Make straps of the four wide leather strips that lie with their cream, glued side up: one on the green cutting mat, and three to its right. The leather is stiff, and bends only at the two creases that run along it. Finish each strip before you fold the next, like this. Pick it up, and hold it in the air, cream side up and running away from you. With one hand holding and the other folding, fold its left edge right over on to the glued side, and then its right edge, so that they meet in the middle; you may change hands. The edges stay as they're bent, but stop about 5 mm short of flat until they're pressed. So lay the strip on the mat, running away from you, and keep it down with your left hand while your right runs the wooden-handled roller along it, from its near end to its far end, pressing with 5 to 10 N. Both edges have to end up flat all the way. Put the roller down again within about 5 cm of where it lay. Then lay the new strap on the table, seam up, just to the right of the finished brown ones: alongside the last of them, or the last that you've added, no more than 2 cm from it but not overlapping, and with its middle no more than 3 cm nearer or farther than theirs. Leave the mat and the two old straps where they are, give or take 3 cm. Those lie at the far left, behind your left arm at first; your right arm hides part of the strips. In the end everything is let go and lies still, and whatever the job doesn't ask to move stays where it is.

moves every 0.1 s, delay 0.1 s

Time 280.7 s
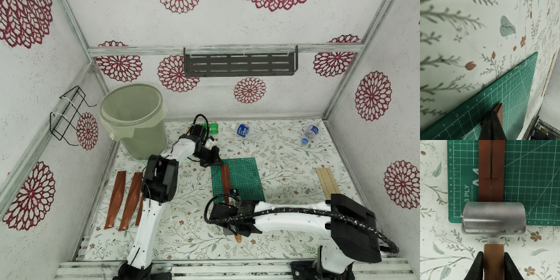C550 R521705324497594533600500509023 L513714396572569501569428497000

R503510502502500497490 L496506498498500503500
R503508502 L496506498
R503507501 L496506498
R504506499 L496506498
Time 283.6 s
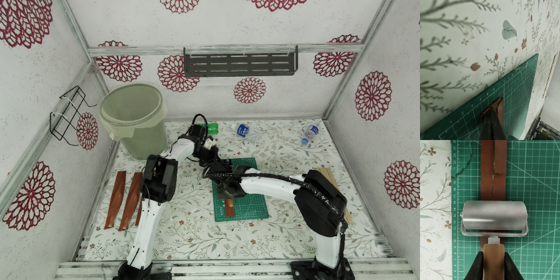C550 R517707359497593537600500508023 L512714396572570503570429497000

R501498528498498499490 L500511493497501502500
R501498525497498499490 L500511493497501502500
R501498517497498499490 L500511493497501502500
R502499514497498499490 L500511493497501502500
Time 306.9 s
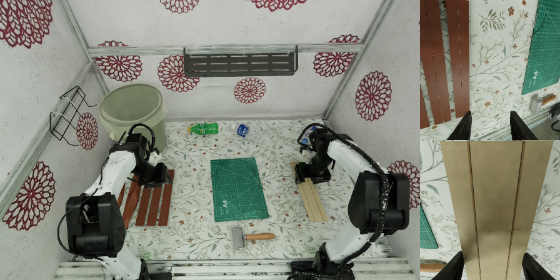C550 R592695360493600499600507505067 L455686355542590510590457506043

R462478492502502506500 L514472503506499487500
R461477492502502506500 L516471503506498487500
R453475492502501507500 L518469503507498485500
R461475495503501507500 L516472503506498488500
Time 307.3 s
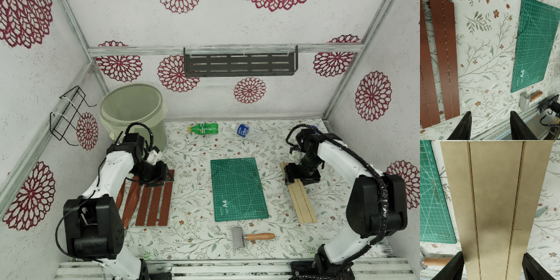C550 R581693357491600497599510506067 L458682355551585512585448506043

R461474496504502507500 L516473504506498487500
R460473496504503507500 L517475504506497486500
R452472495504502507500 L519474505506497484500
R460473496504501507500 L516476503506498487500
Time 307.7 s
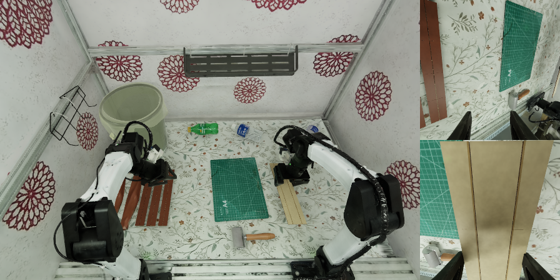C550 R570691356488599497599513506067 L462679355559580514580440507043

R461474496503502507500 L517477504506498487500
R460475495502502507500 L519478504506498486500
R453474494502501508500 L522478504506497484500
R461478494502501507500 L519479503506498487500
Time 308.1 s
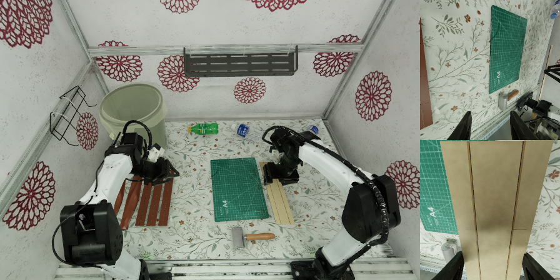C550 R558687355484599499598516507067 L465676356566573518573432508043

R462482494500502507500 L520479505506498486500
R460483494500502506500 L522478506507499485500
R451481494500501507500 L525478505507499484500
R460482494500500507500 L521479504506500487500
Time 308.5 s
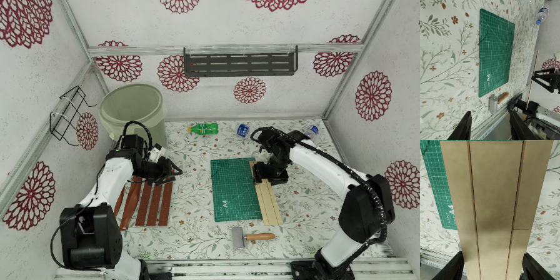C550 R547684353481598499598519508067 L469675357573565521565425509043

R461482494500502506500 L522478505507500486500
R460482494500502506500 L523478507508499485500
R452480494501501506500 L525480506508499484500
R461482493501501505500 L521479506507500487500
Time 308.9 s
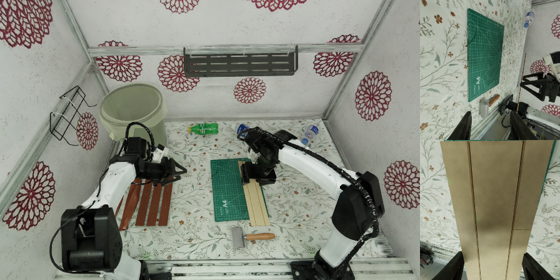C550 R535682352478597499597522509067 L474674358578557524557418509043

R462482493500502504500 L521477508508500486500
R460482493500502504500 L522477508509500485500
R453481493500502504500 L524480506508500484500
R463484492500501503500 L520479506508500487500
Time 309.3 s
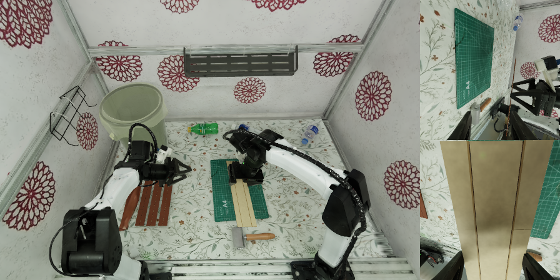C550 R523680350476597498597524509067 L478675359583549527548413509043

R465484492500502502500 L521477509510500486500
R464483492 L523477510511500484500
R462483492 L524479509510500483500
R472486492 L529479509510501485500
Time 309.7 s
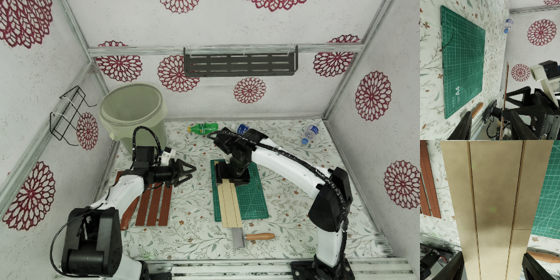C550 R511677349475597498596525508067 L483676360587539530538408509043

R489489493 L533480511510501487500
R498489497 L527482509509502490500
R499488499 L524486508507501493500
R497488500 L520487508506500496500
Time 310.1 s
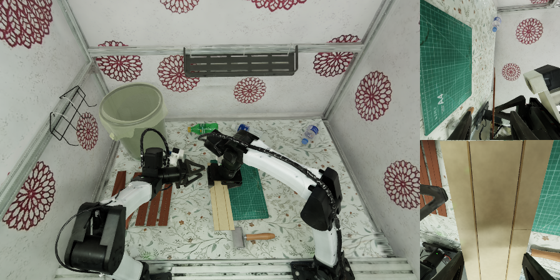C550 R507677347475597497597525508067 L492675361591529531528404506043

R497489500502500502500 L521490506506499497500
R497491500 L520492504505500498500
R499494500 L516493504504499498500
R500495500 L513493504504499498500
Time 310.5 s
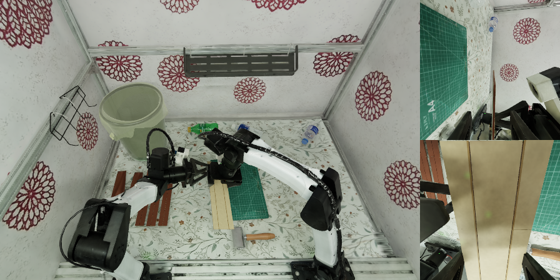C550 R506675347475597498596525508067 L497675362591527531527404504043

R500496500 L513493504504500498500
R500497500 L513494503504500498500
R500497500 L513494503504500498500
R500497500 L512492502504500498500
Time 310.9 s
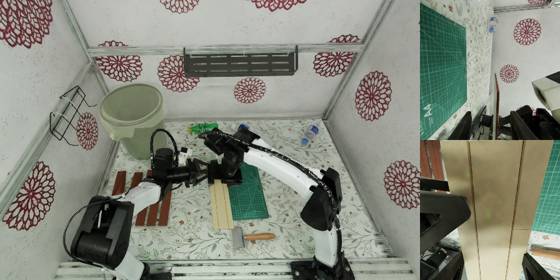C550 R506675347475597498596526508067 L500676363591527532527404505043

R500497500 L509491502504501498500
R500497500 L507491501504501498500
R500497500 L505492502504501498500
R500498499 L505491501504501498500
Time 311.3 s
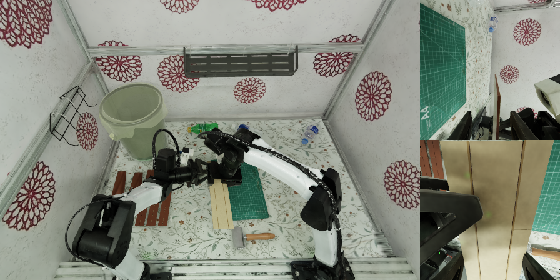C550 R506675348474597498596526508067 L501676363591526532527404504043

R500498499 L505491501504501498500
L505491501504501498500
L505492501503501499500
L503494500
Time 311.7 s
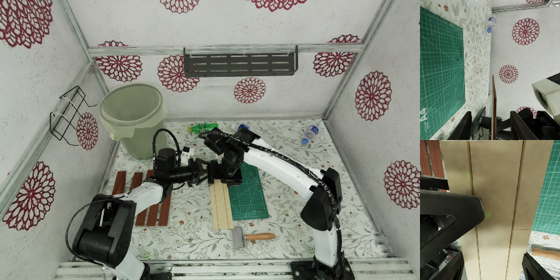C550 R506675348474597498596526508067 L502675363591525532526403503043

L502495501
L501496501
L500496501
L500496501
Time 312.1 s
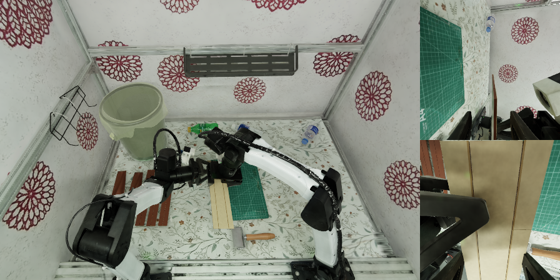C550 R506674347474597498596526508067 L502675363591525532525403502043

L500496501
L500496501
L500496501
L500497501
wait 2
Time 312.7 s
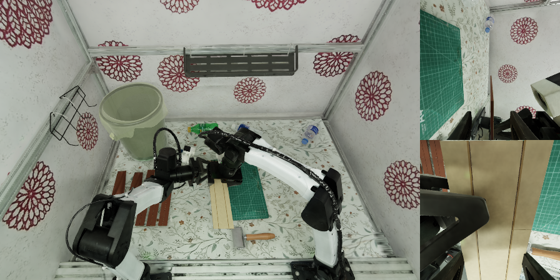C550 R506674347474597498596526508067 L503674363592524532525403501043

hold
hold
L500500499500500500460
L500500499500500500460
L500500499500500500480
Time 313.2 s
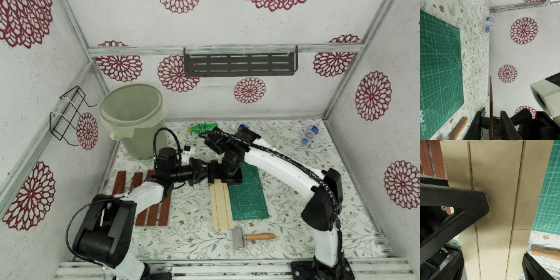C550 R506674347474597498596526508067 L503674364591524532525403502012

hold
hold
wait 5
R500501500500500500528
R500501500500500500528
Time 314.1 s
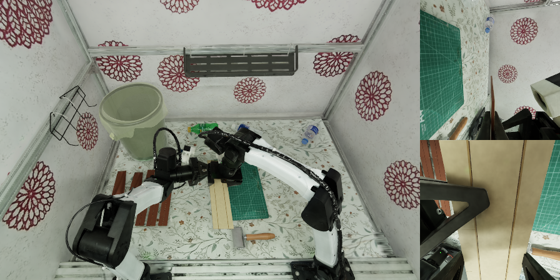C550 R506674347474597498596526508072 L503674364591524532525403502002

R500500500500500500517
L500502500
L500503500
L500503500
R501493501500501504500 L500503500
R503487501500502507500 L500503500500500499499
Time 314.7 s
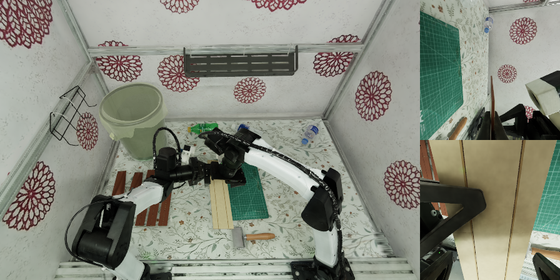C550 R507675347474597498596526508094 L503673363591524532525403501002

R505485501500503515500 L500503500500500497499
R505485501500504521500 L500504500500500496499
R503490504500505526500 L500503500499500494499
R496493507501505529500 L500503501499500494499
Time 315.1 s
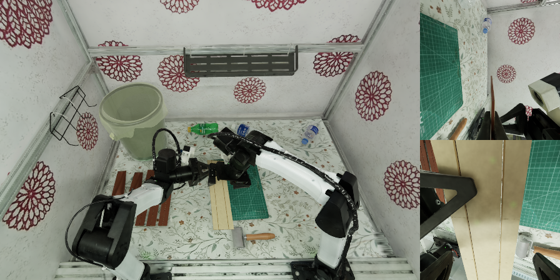C550 R510672345464593499593536505094 L503673363592522533523403499002

R490495508502504531500 L500503501499500493499
R487494508503504532500 L500501501499501493499
R486491510504504533500 L500501501499501493499
R486488510504504534500 L500500501499501493499
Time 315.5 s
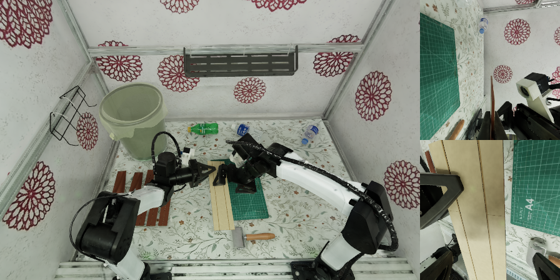C550 R513675344443582502582557499094 L503674363593517533518402499002

R486486511505503535500 L499501501499501493499
R487486511505503535500 L499501501499501493499
R487485511505503535500 L499502501499501493499
R487483511506503535500 L498501501499500494499
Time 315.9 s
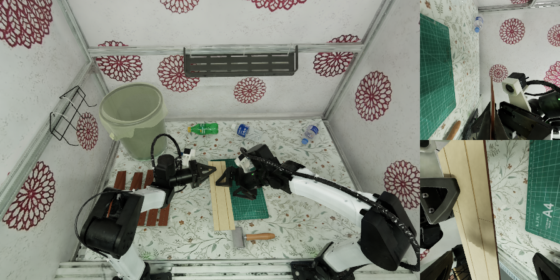C550 R513677345423564507563577495094 L504674363594511533512401499002

R487481510507502535500 L497501501499500494499
R488478510508502535500 L497500502499500494499
R489475510509503536500 L497502502499500493499
R490476510509503536500 L497503502499500493499
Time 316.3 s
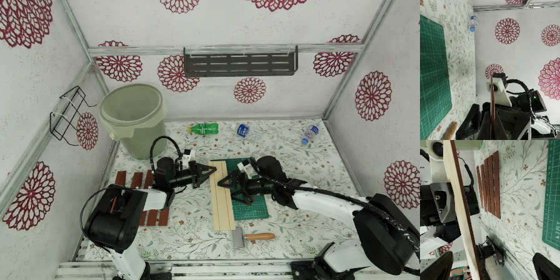C550 R511680345409540513540591493094 L504674363594506532507400498002

R492480509508503535500 L497502502499500493499
R494479508509503535500 L497500502499500493499
R496473507510502528500 L497499502499500495499
R498468505510501521500 L496500501499500497499
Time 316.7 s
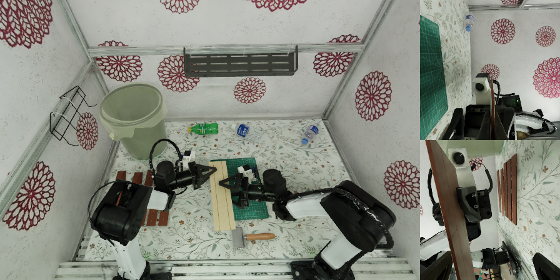C550 R509683347403513518512599492094 L504675363595500532501400498002

R500468503510500514500 L496501501
R500478502508500509500 L496503502
R501489501505500505500 L496505502
R501494501503500504500 L497505502
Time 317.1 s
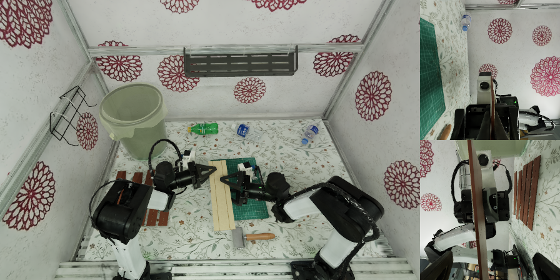C550 R509676347402502519502600498094 L504674363595499532499400497002

R501497501 L499504501
R501502501 L500502500
R501504501
R501504501
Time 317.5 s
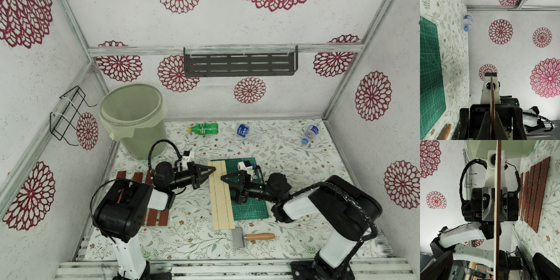C550 R509674347402498519499600501094 L503675363595499532499400499002

R501503500
R501502500
hold
hold
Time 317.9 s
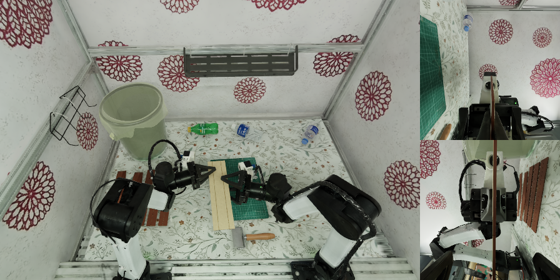C550 R509674347402499519499600501094 L503675363595499532499400499002

R500501500500500499460
R500501500500500499460
R500501500500500499460
R500501500500500499460
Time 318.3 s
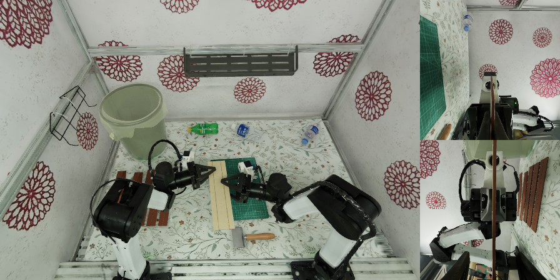C550 R509674347402499519499600501045 L503675363595499532499400499002

R500500500500500499460
R500499500501500500474
R500498500501500500492
L500498501
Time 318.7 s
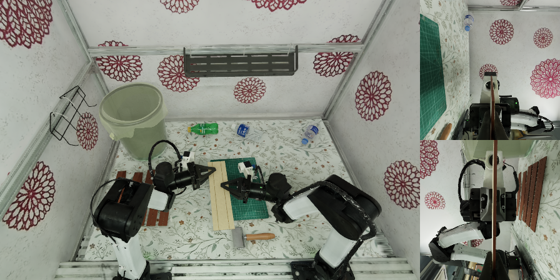C550 R509675347402499519500600500002 L503675363595499532499400500002

hold
L500498500
L500498500
hold
L500498501
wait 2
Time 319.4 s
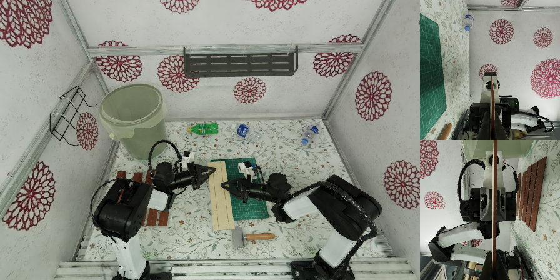C550 R509675347402500519500600501002 L503675363595499532499400500002

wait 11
L492498505500497500522
L485498509500495500522
L473501510500494500515
L467503506500496500500
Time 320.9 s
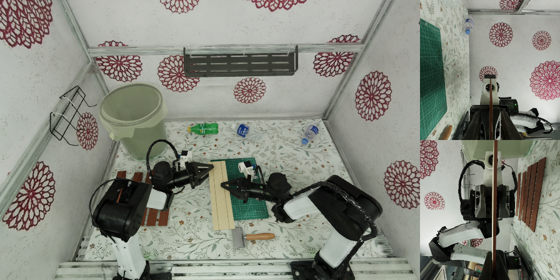C550 R509675347402500519500600501002 L500675365594499535499400500023

L476514501
L489525495
L500527491498503500500
L508525490497503500500
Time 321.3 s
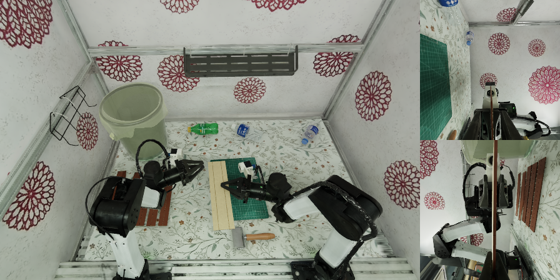C550 R509675347402500519500600501002 L492679369592498540499400498023

L513515491
L516506493
L517503494
L512497497
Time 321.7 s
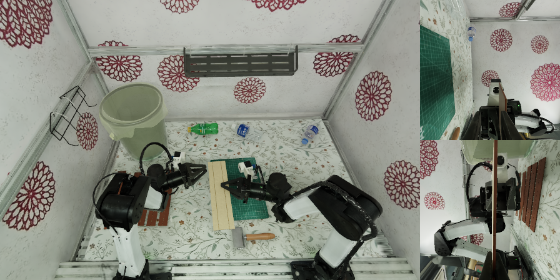C550 R509675347402500519500600501002 L495680367593498537499400497023

L507492498497499500500
L505489499
L505488499
L506493499
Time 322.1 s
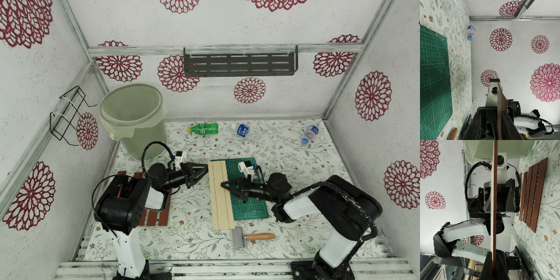C550 R509674347402499519499600502002 L496678367593498538499400498023

R499503500 L506496499
R499503500 L505497498
R499503500 L504498498
R499503500 L504498497
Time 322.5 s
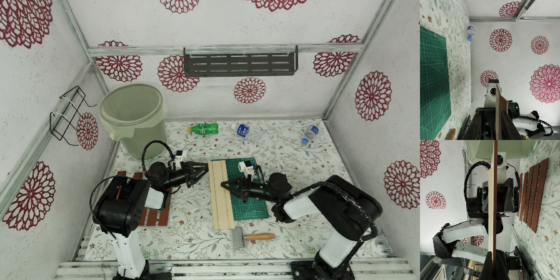C550 R509674347402499519499600502002 L496677367592499538499400498023

R500503500 L504498498
R500503500 L504498497
R500503500 L503498498
R500503500 L502499498
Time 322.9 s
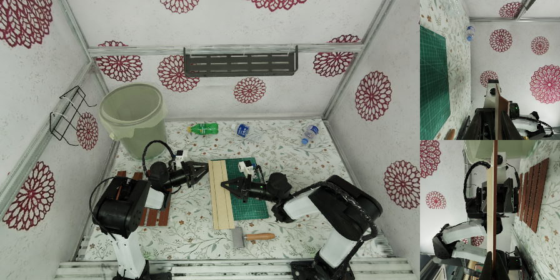C550 R509674348402499519499600502002 L497677367592499538499400499023

R500503500
R500503500
R500502500
R500503500
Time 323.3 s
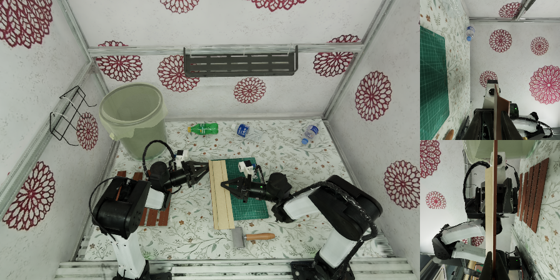C550 R509674348402499519499600502002 L497676367592499539499400499023

R500502500
R500502500
hold
hold
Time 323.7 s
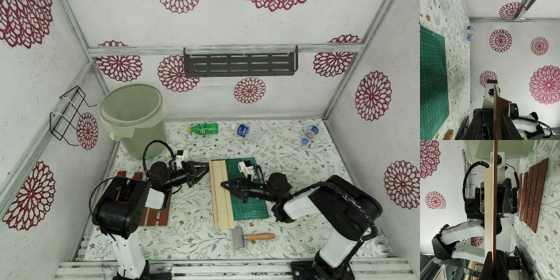C550 R509674348402499519499600501002 L497676367592499539499400499023

hold
L503503497500501500500
L506504495500502500500
L509504494500503500500
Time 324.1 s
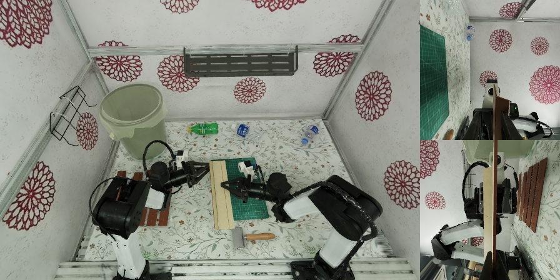C550 R509674348402499519500600501002 L498676367592499538499400500023

L510504494500504500500
L508504495
L508504495
L508503494500503500500
